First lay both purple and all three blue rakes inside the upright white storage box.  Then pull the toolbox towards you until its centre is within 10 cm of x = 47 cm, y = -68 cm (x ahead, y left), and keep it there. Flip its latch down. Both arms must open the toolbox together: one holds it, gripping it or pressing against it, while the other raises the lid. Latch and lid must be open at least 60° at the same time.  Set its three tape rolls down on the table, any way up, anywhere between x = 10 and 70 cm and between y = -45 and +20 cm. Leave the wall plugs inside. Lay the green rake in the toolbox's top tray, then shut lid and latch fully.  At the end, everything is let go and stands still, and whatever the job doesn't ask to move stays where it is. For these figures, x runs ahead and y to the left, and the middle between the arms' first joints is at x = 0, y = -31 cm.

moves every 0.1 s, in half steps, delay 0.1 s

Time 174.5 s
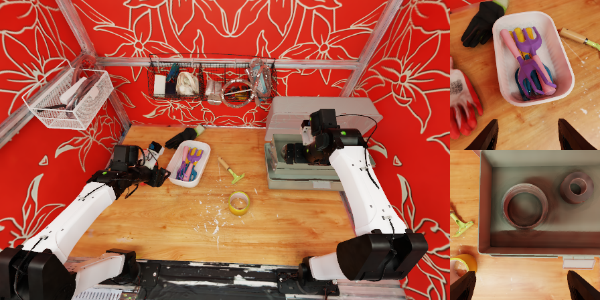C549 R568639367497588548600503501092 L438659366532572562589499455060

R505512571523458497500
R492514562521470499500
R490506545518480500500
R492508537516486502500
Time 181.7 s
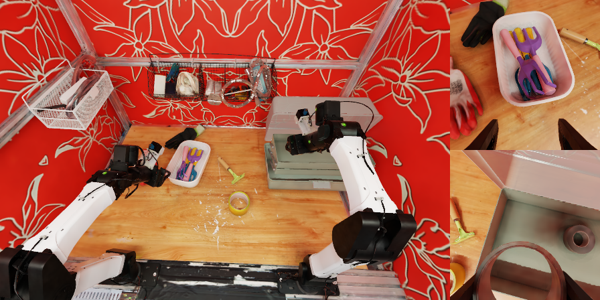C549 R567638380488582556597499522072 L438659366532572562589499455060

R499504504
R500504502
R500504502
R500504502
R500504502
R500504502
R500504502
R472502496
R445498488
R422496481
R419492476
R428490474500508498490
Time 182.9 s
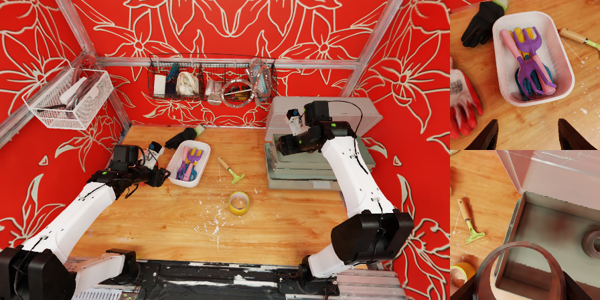C549 R557637379484582555596500526072 L438659366532572562589499455060

R432494473498510498490
R434502473498512498490
R434508473498512498490
R441520472499512496490
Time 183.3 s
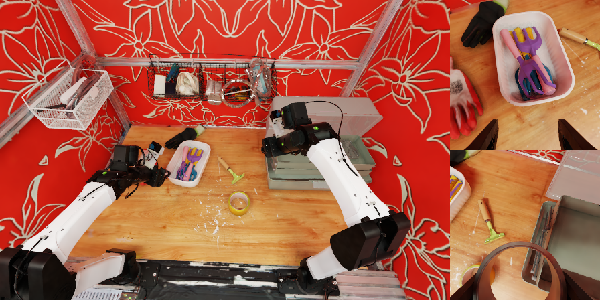C549 R542636375483582555596501528072 L438659366532572562589499455060

R445528473499512496490
R450538476501514496490
R453544481505514497490
R454548484507514497490
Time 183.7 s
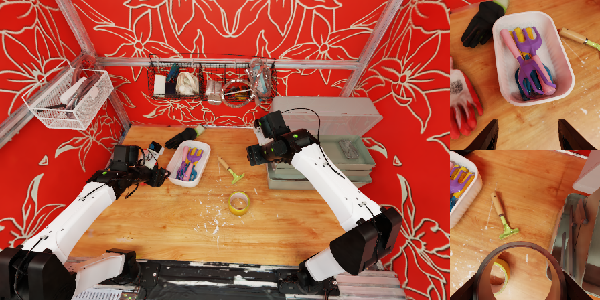C549 R529642370484584552596501528072 L438659366532572562589499455060

R454546486506512499490
R451540489508512500490
R451540491510512500490
R448546493508512500490
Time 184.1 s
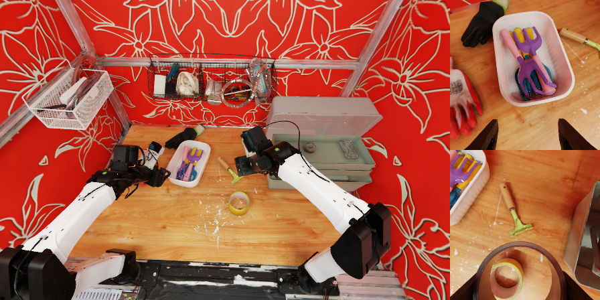C549 R520651365484584552596501528072 L438659366532572562589499455060

R448552493507512497490
R446556494505512497490
R446562492505512495490
R447566490503510495490
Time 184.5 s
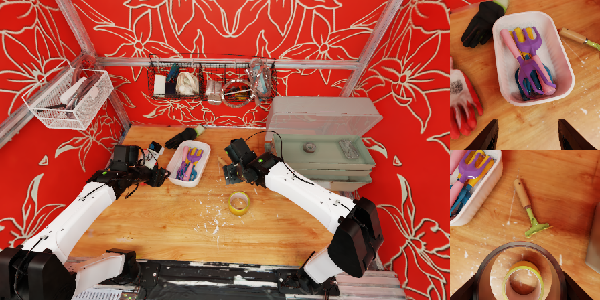C549 R509658362483583553596501528072 L438659366532572562589499455060

R449564491505510495490
R448562493505512495490
R447562490505512495490
R447562490505512495490
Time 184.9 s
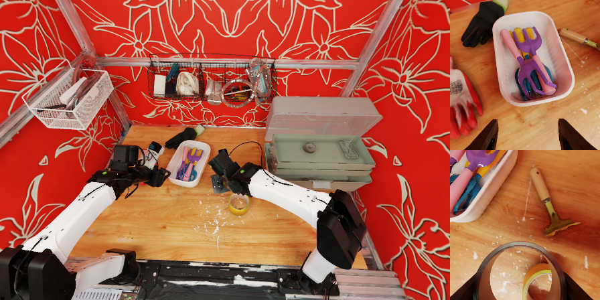C549 R498667358484583553596501528072 L438659366532572562589499455060

R447562490505510495490
R449560491505510497490
R446556492507510497490
R450556495509510498490
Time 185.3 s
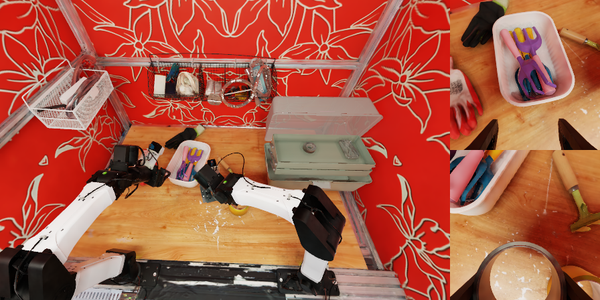C549 R488678354485584552596500527072 L438659366532572562589499455060

R455550498509510498490
R468536505509510498490
R483530513511510498490
R492526517511510498490
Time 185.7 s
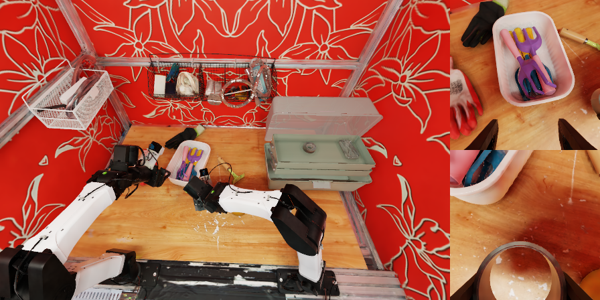C549 R481687351486584552596500527072 L438659366532572562589499455060

R499530514509508498490
R504534509507506495490
R509536506506506493490
R514532503504506491490
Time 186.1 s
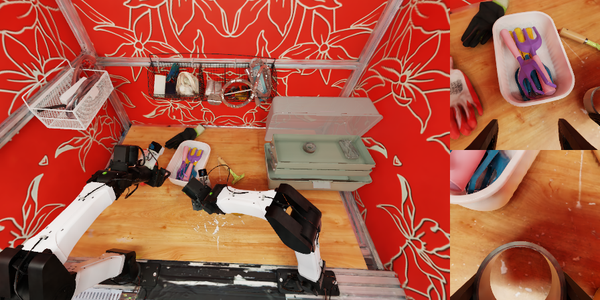C549 R479689353484583554597503525072 L438659366532572562589499455060

R514534503504506491490
R516534502504504491490
R516538502504504491490
R518540500505504489490
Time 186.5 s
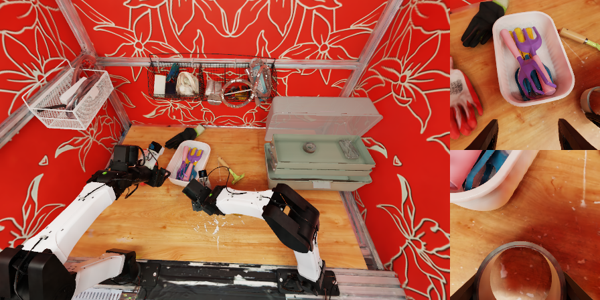C549 R479691353483582554597503525072 L438659366532572562589499455060

R516534502505504489490
R516526502505504489490
R516520502504504491490
R516518502505504489490
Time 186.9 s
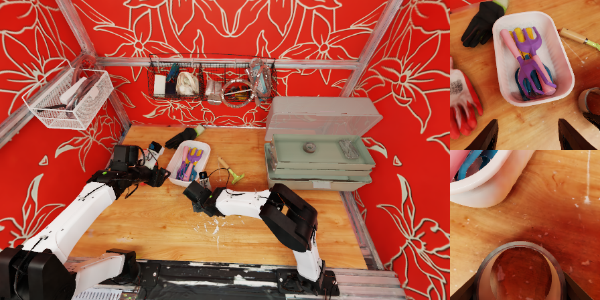C549 R479694353483582554597503525072 L438659366532572562589499455060

R516520500505504489520
R518520500503504488520
R516518500502504490515
R515514499502504492500
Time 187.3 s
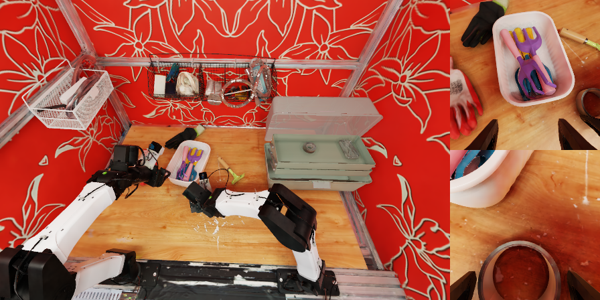C549 R479694353485582556597501524091 L438659366532572562589499455060

R511508498
R504504499
hold
hold
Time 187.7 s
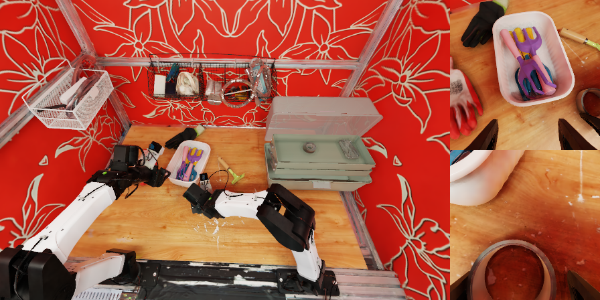C549 R481696353488581557597498523092 L438659366532572562589499455060

hold
hold
hold
hold
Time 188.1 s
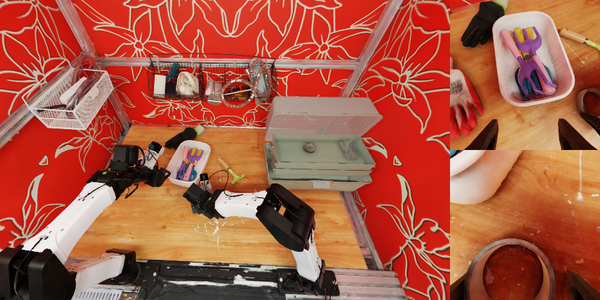C549 R481696353489582556597498523092 L438659366532572562589499455060

hold
R499470494
R501442486
R508416490
R511388496503500507500
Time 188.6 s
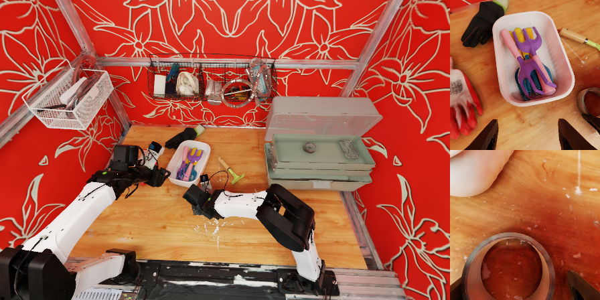C549 R482696351491583555597495523092 L438659366532572562589499455060

R523378515506502510500
R535384528506502508500
R545398535507502506500
R551406538505502503500
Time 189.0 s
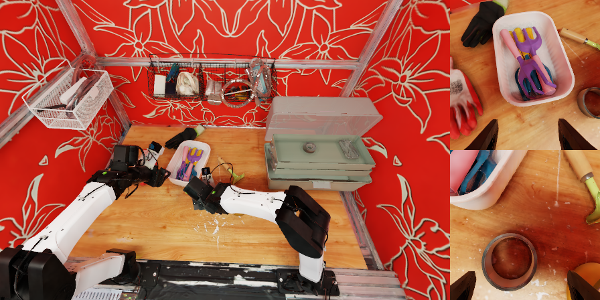C549 R484683351490582556597497522092 L438659366532572562589499455060

R547404535505500503500
R542398532507498506500
R542396532506498508500
R544398530506498508500
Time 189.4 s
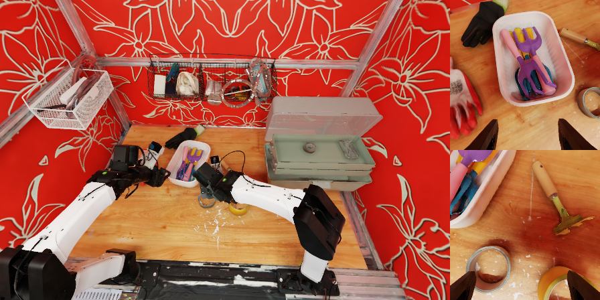C549 R494672358493581558598496518092 L438659366532572562589499455060

R544400530505496505500
R545402529505496505500
R547404527507496506500
R552406524507496506500
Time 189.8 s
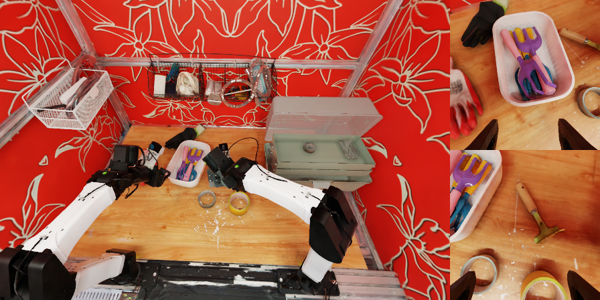C549 R501661364494580560599496516092 L438659366532572562589499455060

R559410521509498506477
R561410522509498506477
R564414518511498507487
R566416517513498507500
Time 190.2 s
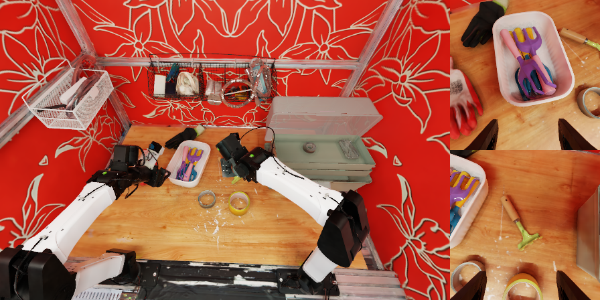C549 R511652368496579561599495513069 L438659366532572562589499455060

R571422514513500507500
R573426512515500507500
R574436508515500507500
R574444506515500507500
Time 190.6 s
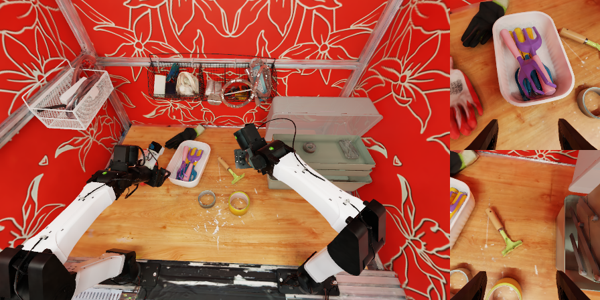C549 R524644372498576565600496508069 L438659366532572562589499455060

R575454505515500505500
R574456508515500505500
R574458510517498506500
R573458512519498506500
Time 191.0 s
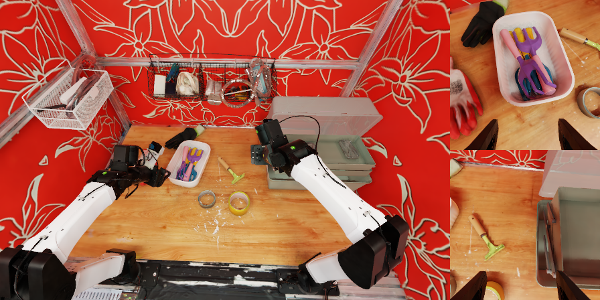C549 R538640373502573568600496502069 L438659366532572562589499455060

R573464514519498506500
R570466518519496506500
R568472524519494506500
R566476525519494506500
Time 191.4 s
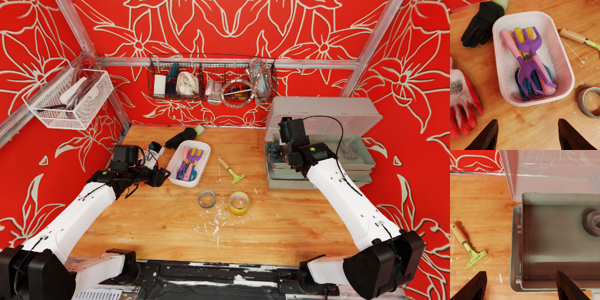C549 R553639375505571570600496497069 L438659366532572562589499455060

R564482527520492504500
R561484530520490504500
R558488532520488504500
R558490535520488504500
